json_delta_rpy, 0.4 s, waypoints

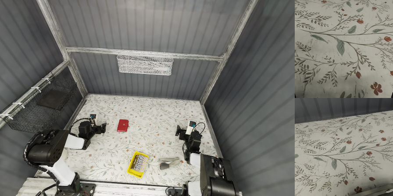R 375 -337 103, 95 -3 -32, -7 -99 -11, 95. L 407 305 43, 88 -5 -47, -3 -100 3, 96. Camera -78 -69 843, 70 1 -71, 5 -100 3

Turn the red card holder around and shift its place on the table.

{"right": {"position": {"x": -2.3, "y": 41.8, "z": -0.3}, "rotation": {"roll": -0.5, "pitch": 4.0, "yaw": 0.6}}, "left": {"position": {"x": -6.0, "y": -2.7, "z": 23.3}, "rotation": {"roll": 0.0, "pitch": 0.1, "yaw": 0.0}}}
